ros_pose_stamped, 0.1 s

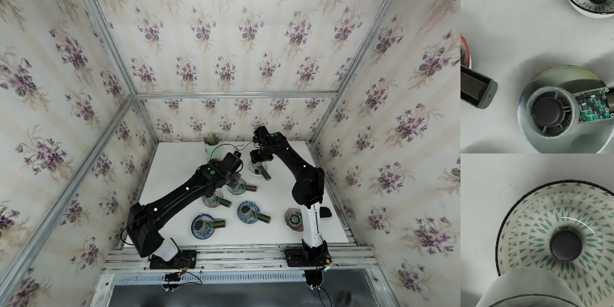R 454 -114 154, 27 11 -96, 25 -97 -4, 59. L 309 45 234, 59 -21 -78, -47 -87 -12, 55. Camera -122 58 896, 65 -2 -76, -2 -100 1
right_pose: {position: {x: 0.4542, y: -0.1136, z: 0.1538}, orientation: {x: -0.981, y: -0.123, z: -0.142, w: 0.039}}
right_gripper: {position: 0.0590}
left_pose: {position: {x: 0.3092, y: 0.0451, z: 0.2338}, orientation: {x: 0.909, y: -0.250, z: 0.332, w: 0.026}}
left_gripper: {position: 0.0553}

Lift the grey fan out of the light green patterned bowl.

right_pose: {position: {x: 0.4563, y: -0.1090, z: 0.1793}, orientation: {x: -0.980, y: 0.018, z: -0.184, w: 0.071}}
right_gripper: {position: 0.0181}
left_pose: {position: {x: 0.3257, y: 0.0015, z: 0.2474}, orientation: {x: 0.847, y: -0.248, z: 0.469, w: 0.017}}
left_gripper: {position: 0.0544}
